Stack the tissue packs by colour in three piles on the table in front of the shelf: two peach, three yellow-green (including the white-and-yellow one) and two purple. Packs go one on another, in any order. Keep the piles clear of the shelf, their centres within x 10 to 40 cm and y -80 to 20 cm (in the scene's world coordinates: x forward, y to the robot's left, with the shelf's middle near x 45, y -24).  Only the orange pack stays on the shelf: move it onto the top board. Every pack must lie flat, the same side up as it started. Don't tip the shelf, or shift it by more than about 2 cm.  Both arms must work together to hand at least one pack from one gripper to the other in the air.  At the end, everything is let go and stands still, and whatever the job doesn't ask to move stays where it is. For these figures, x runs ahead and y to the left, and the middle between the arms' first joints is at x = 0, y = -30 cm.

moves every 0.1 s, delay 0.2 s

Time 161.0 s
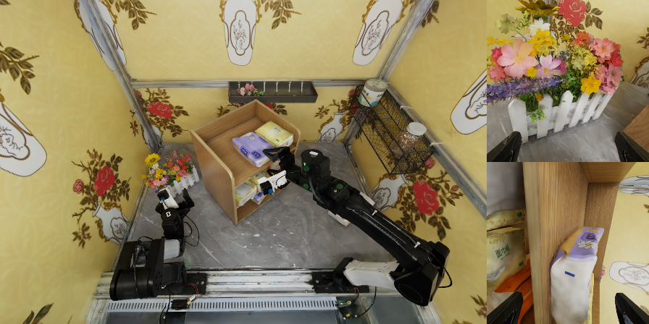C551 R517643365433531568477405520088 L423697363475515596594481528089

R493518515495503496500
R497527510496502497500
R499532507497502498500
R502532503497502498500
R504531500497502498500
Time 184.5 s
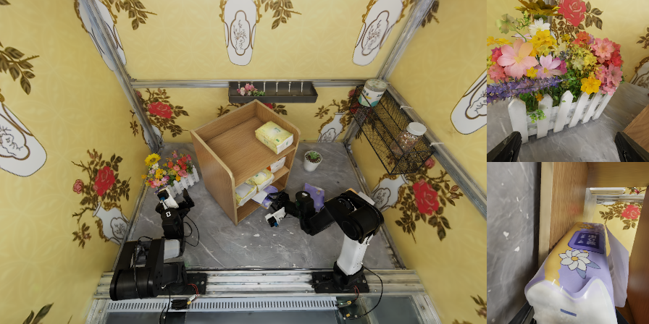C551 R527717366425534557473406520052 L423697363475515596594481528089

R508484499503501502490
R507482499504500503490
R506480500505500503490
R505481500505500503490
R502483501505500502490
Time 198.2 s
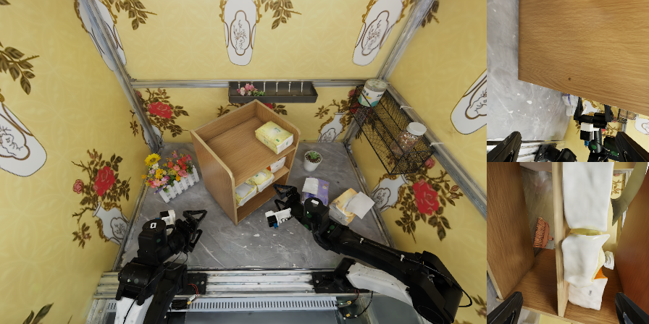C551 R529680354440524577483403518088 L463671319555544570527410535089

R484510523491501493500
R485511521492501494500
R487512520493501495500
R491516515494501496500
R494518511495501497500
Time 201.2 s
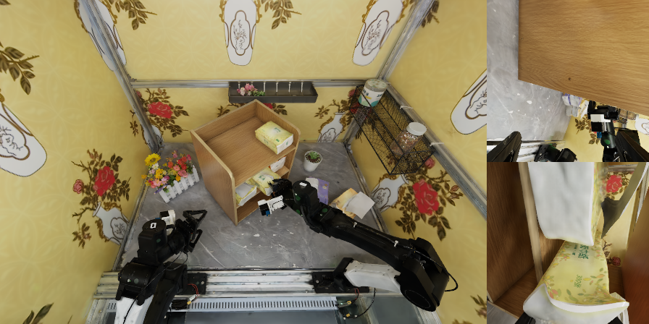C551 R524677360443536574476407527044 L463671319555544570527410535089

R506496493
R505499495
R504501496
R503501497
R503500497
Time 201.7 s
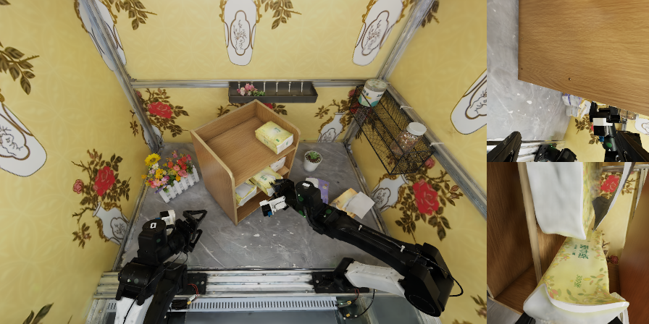C551 R525675358443536574476407526044 L463671319555544571527410535089

R503500497
R503500497
R502502498
R502503499
R501504500
R500502500
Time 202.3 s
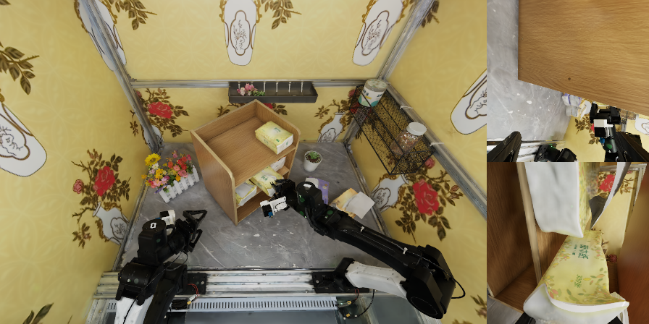C551 R526674358443535575477406526044 L463671319555544571527410535089

hold
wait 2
R509499488501500501490 L507503497
R518497476502500502490 L515507495501501499500
R518496476503500502490 L513507496
R518493473504500503490 L506513504500490499500
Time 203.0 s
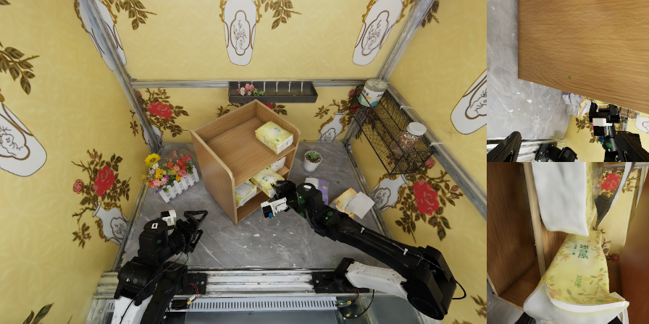C551 R528676355444535575477406527044 L468671315563543565531410531089

R518497472504500503490 L503516510499485500500
R521504466503500502490 L510518507500488500500
R511509465 L510519509501485500500
R499515465 L512520510501484500500
R491523468 L516519506502487500500
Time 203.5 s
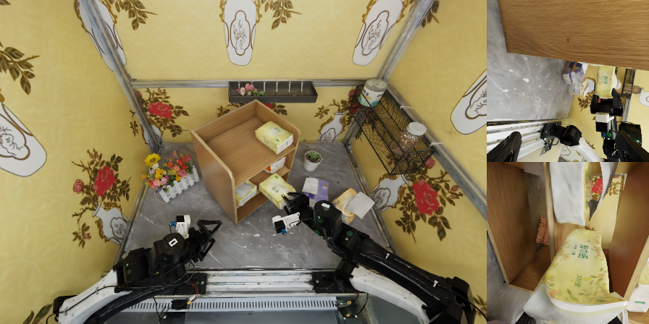C551 R535673341440525576483403519044 L477674311567542561530409529089

R490527473499504498490 L517518506502488499500
R490526478500507499490 L518517504503490499500
R488521480501508501490 L520517501503492499500
R486516482502508503490 L522517499502494499500
R488511485502508505490 L520516499502495499500
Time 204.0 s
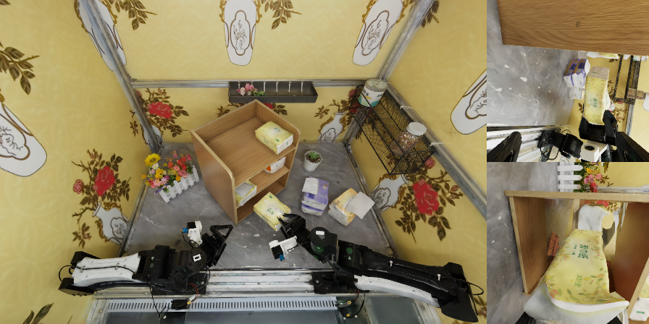C551 R528684324436529571478404519044 L487680309564541565529409529089

R491507489502508506490 L517515499502496498500
R492503492502508506490 L514513499502497499500
R495498497502508506490 L508511501502497500500
R496498498502507506490 L506511501502497501500
R497499498501506505490 L505512501502497501500
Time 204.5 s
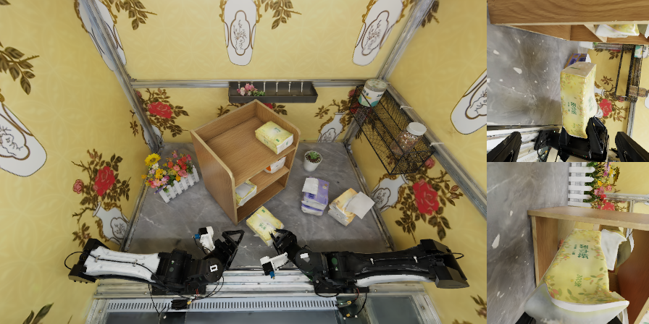C551 R522691316438529573477404519044 L496683306565539565526408529089

R496500497501504504490 L505515500502498502500
R497502497501503503490 L504515501502498503500
R497502498501503502490 L502514501502498503500
R497502497501503502490 L502513501502498503500
R496503497501503501490 L501514501502498504500
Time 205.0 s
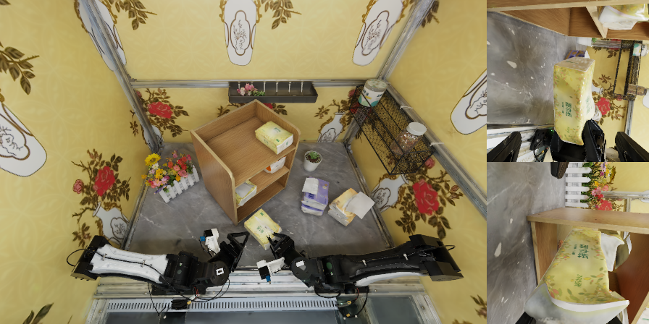C551 R520692314439527574480404518044 L500684305566537566524407528089

R497502498501503502490 L500515501502498504500
R499500500501503502490 L498514502502498504500
R500498502501503502490 L495513503502498504500
R501498503501503501490 L494512504502497504500
R501499503 L493512504502497505500
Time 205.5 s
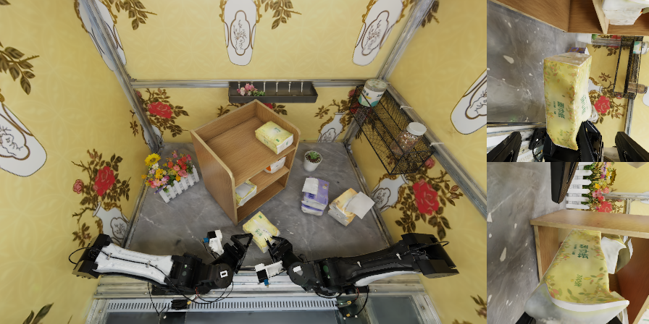C551 R519693312439526575481403518044 L502685304567536565523407528089

R501500502 L493513504502498505500
R501500502 L493513504502498505500
L494512503502498505500
L495507502502499503500
L497504502
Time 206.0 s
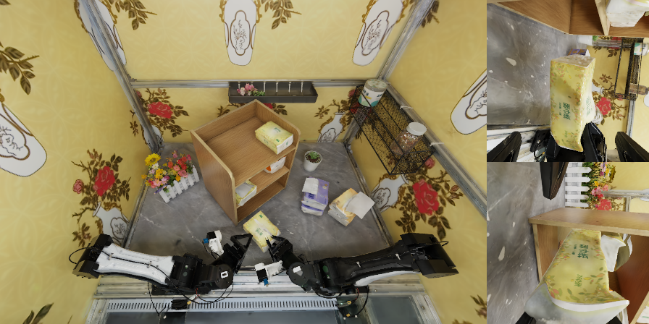C551 R519693312440526576482403518044 L501687305565537567525407527089

L498503501
hold
hold
hold
hold
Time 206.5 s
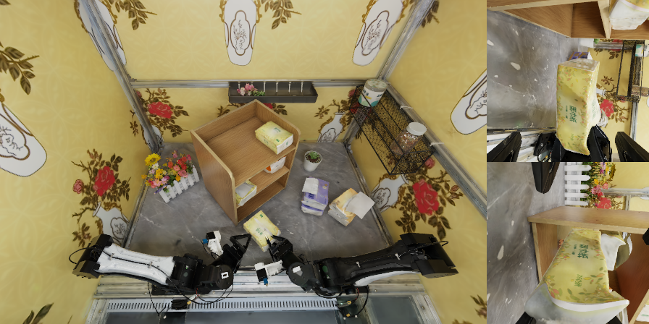C551 R519693313441525577482403518044 L500688305564537567526407527089

hold
hold
hold
L506504505
L512508511
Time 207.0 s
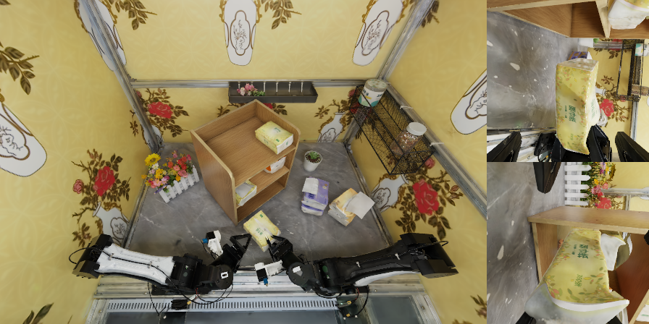C551 R519693313441525577482403518044 L500688305564537567526407526089

L518509516
L521506513
L522499509498504496500
L521496506498504495500
L516494503499504495500
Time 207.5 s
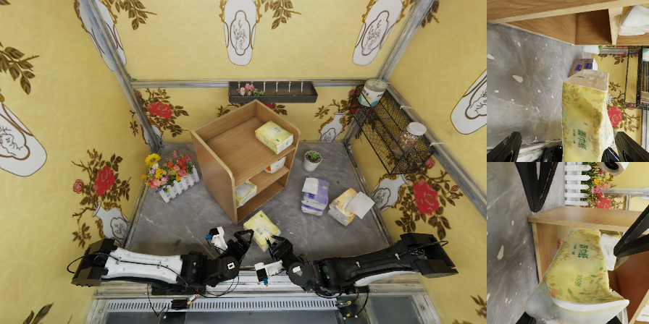C551 R519693313441525577482403518044 L504693312560540570531409527089

L515493502499503495486
L514492503499503495486
L514493505499502495492
L514492505499502495500
L513492503499502496500
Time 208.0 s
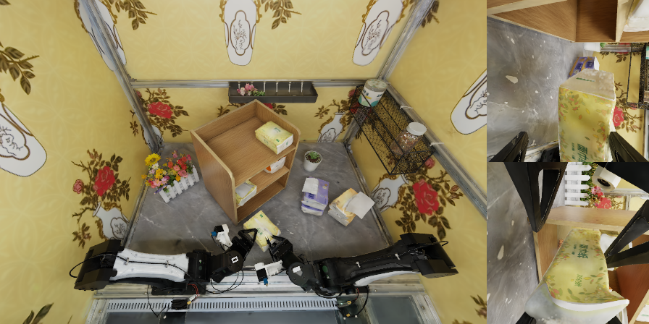C551 R519693313441525577482403518043 L506694314561540569530409527076

L512492502499502496484
L512492502499502496484
R499498500 L510493500499503497460
R499497500 L508496499499503498460
R499496500 L506498498499503500460
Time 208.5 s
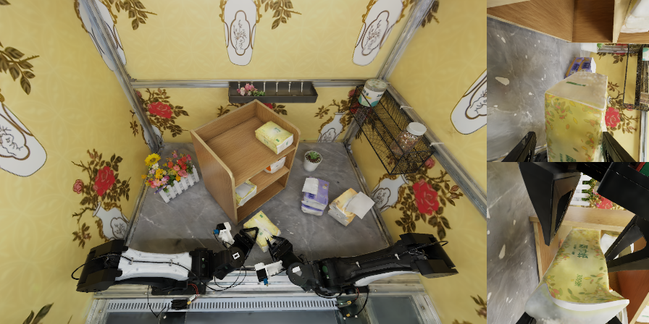C551 R519694313441526576480404518043 L509693316562538569527407526046

R498496500500500502460 L507498498499503499460
R498496500500500502460 L506498498499503499460
R498496500500499502460 L506498498499502499460
R498496499 L506498497
R497497499 L505498497
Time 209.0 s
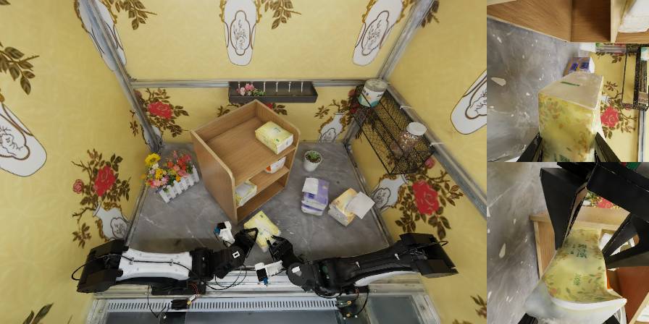C551 R520694313442526577480404518041 L509693316562538569527407526043

R497497499 L505496498
R497497499 L504496498
R497497499 L504497498
R497497499 L504497497
R497497498 L504498497
R497497498 L504498497
R497497498 L504499497
R497497498499498502525 L504499497
R497497498499499502525 L504498497
R497497499499499502523 L504498497
R501502500 L501494500
R501503500 L500495500
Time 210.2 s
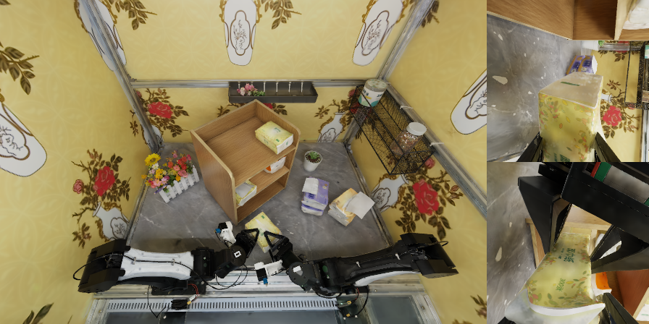C551 R519692313440524576484403518065 L510694316562539568529408527043

R502503501 L500496500
R504504499500501498515 L500496500
R505504498500501497515 L500496501
R511506492500501497516 L500496501
R517510487501501495509 L499496502
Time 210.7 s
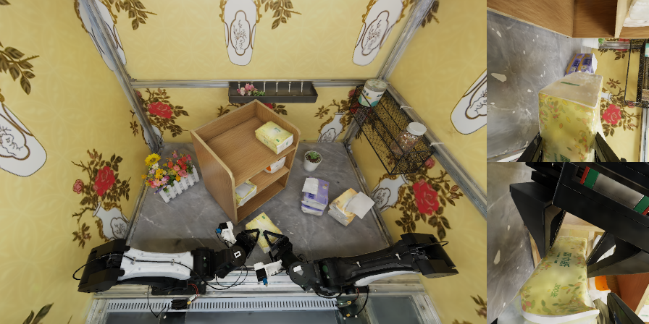C551 R518691312439523575486403518080 L510694315563539567529408527043

R525505481501502494505 L499496502
R533502479502504492500 L499497502
R537495497503505492500 L499508502
R539491517504507491500 L498519502
R538494530506508489500 L497526501
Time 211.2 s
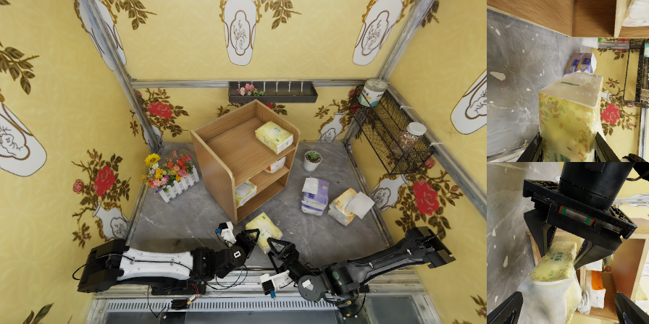C551 R521684301432522570490403521088 L510693315564539567528408527043

R531496533507505488500 L494536500500499502490
R523497533507501486500 L494537500
R518499535506498485500 L495536500
R513498532505495486500 L495534500
R509497528504492487500 L496529500500499497490
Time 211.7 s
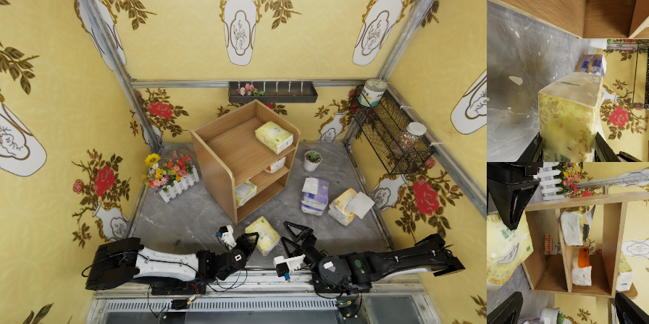C551 R533674314439517578498402519088 L510704315562541567530409528043

R505496525503490488500 L498524500500499496490
R503496524501488489500 L498518500500500495490
R501495523500488490500 L497514500501500495490
R499496523499487491500 L497511500501500496490
R497499523498487492500 L497509500501500496490
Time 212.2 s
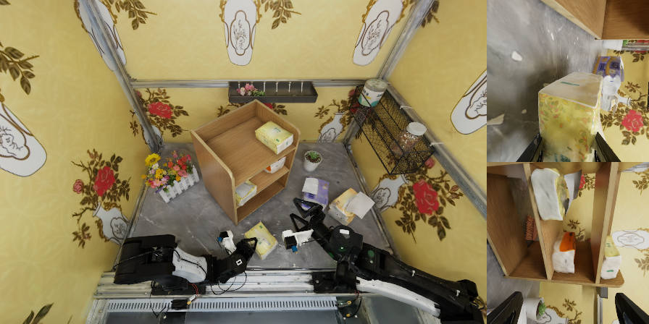C551 R543663333444513582495401512088 L509717315561542567532409529043

R497499524497487493500 L497509500
R498496525497488495500 L495511500
R498492525498488497500 L494509500
R499492526498488498500 L493505499
R501492527498489498500 L493502499
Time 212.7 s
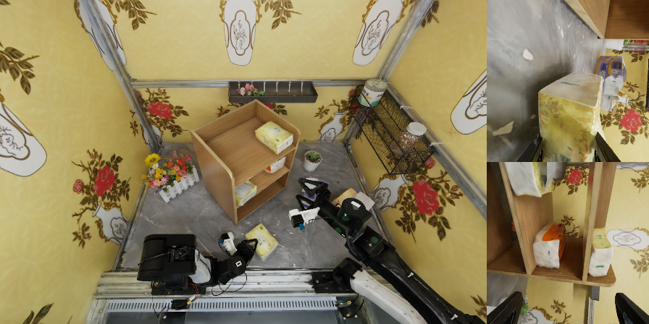C551 R547654346441514579490401510088 L510721315563540567529408528043

R502492528497490498500 L493504499
R503491529497491499500 L492505499
R504492529497492499500 L491506499
R501502518496494499500 L492506500
R498505517496495499500 L495504500
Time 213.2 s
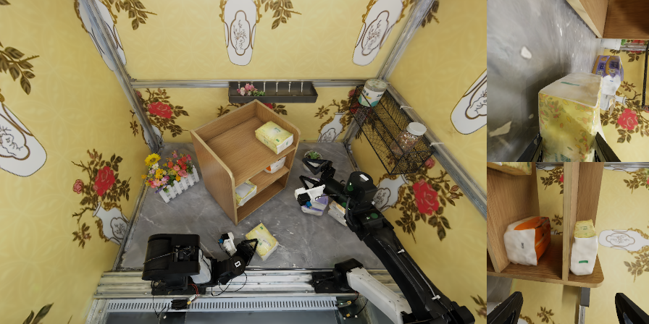C551 R551645361436512576490401507088 L509720315564539567527408528043

R497506517496495499500 L498502500
R498506522495496499500
R500510520494498498500
R496514515494499498500
R494516511494499498500
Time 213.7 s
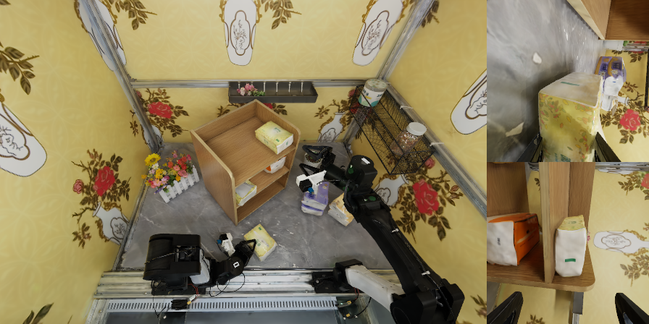C551 R550640368433510574490401505088 L508721315563539567528408528043

R493519511493499498500
R493520511493500498500
R493519511493500498500
R494519511493501498500
R495519512493501498500
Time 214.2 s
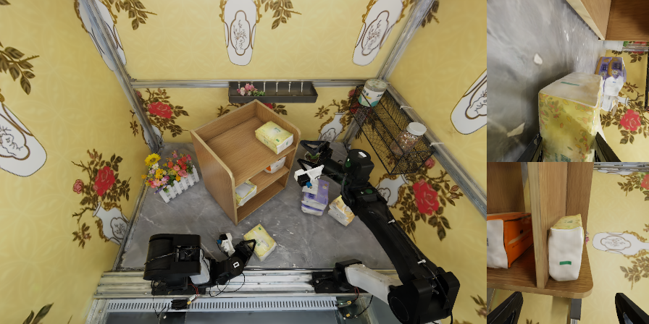C551 R548639372432510572490401504088 L508721315563539567528408528043

R496520510493501498500
R498521508493501499500
R499521506493502499500
R499521505493502498500
R500522505492501498500
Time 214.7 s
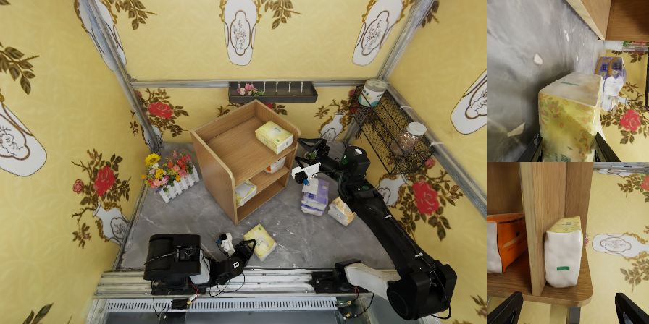C551 R547638374432509572490401503088 L508721315563539567528408528043

R500523505492501498500
R501522504492501498500
R501518502494501499500
R501513500496501499500
R500510500
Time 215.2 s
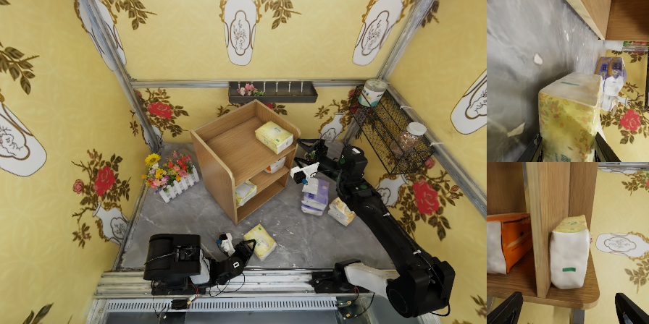C551 R547641375432513572489401507088 L508721315563539567528408528043

R500508499
R499504499
R499502499
hold
hold
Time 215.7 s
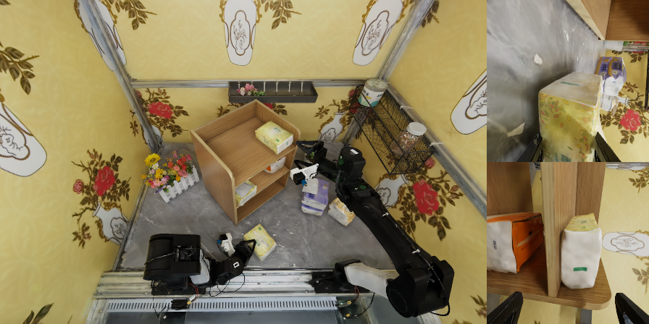C551 R547644375433515573489401510088 L508721315563539567528408528043

hold
R500498500
R500498500
R500498500 L500500500499500500514
R500497500 L500500500499500500512
R500498500 L500500500500500500510
R500498500
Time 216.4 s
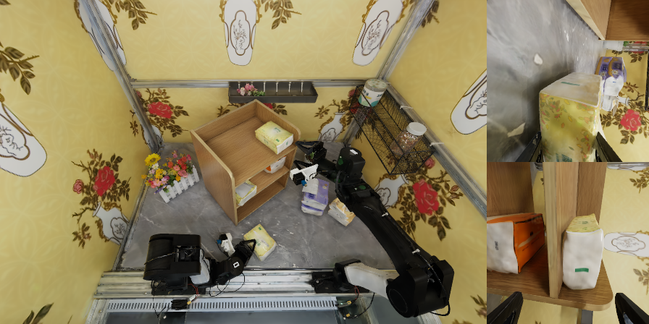C551 R547645375433516573488401511088 L508721315563540567528408528054

R500498500
R500498500
L501498501497500502514
L502496502495500504514
L499497499492500507508
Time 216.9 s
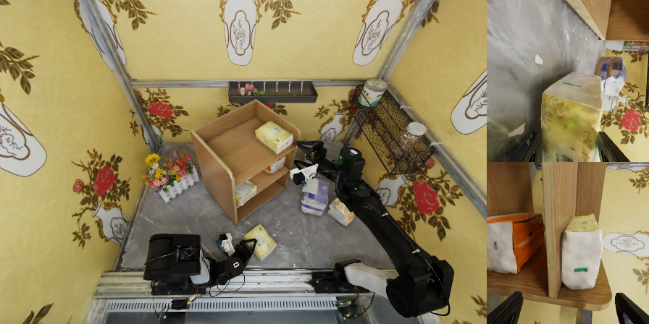C551 R547644375433515573489401510088 L508721315563539567528408528060

L496502495490500510500
L487507486489501512500
L480511479489501513500
L479499480492501512500
L481486484496501511500
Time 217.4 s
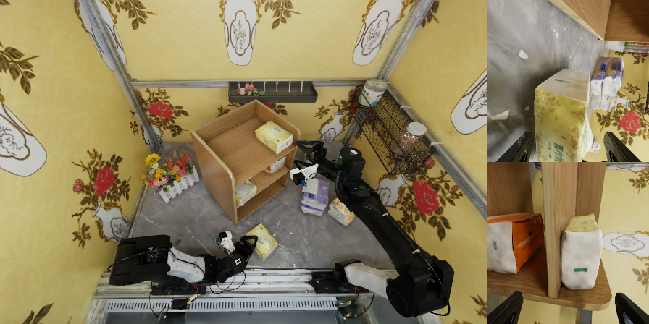C551 R547644375433515573489401510088 L507715313562547564532411534067

L478468493500500510500
L473458497503500510500
L463468506502497511500
L456482513502496511500
L453494517501495512500
